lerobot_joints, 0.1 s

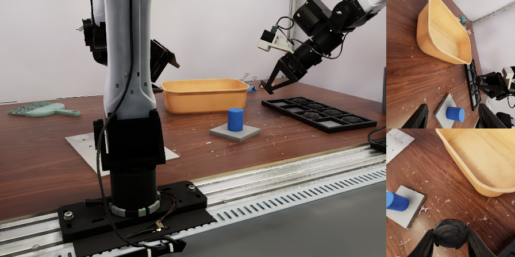R joints 18 75 35 -12 -28 -17, 279 -130 86, 38 62 -69, 73 -66 -18, 38. L joints -8 73 29 10 44 -39, 300 140 129, 49 -77 -41, -17 -54 82, 60. Camera -429 419 266, 86 -41 -32, -43 -90 0
{"right_j1.pos": 17.9, "right_j2.pos": 74.7, "right_j3.pos": 35.3, "right_j4.pos": -11.6, "right_j5.pos": -28.2, "right_j6.pos": -16.5, "right_grip.pos": 41, "left_j1.pos": -8.3, "left_j2.pos": 73.2, "left_j3.pos": 29.1, "left_j4.pos": 9.8, "left_j5.pos": 43.5, "left_j6.pos": -38.6, "left_grip.pos": 65}

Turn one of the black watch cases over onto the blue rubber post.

{"right_j1.pos": 18.7, "right_j2.pos": 74.4, "right_j3.pos": 31.4, "right_j4.pos": 6.3, "right_j5.pos": -38.2, "right_j6.pos": -19.1, "right_grip.pos": 33, "left_j1.pos": -11.1, "left_j2.pos": 78.8, "left_j3.pos": 30.7, "left_j4.pos": 19.2, "left_j5.pos": 55.1, "left_j6.pos": -50.5, "left_grip.pos": 64}
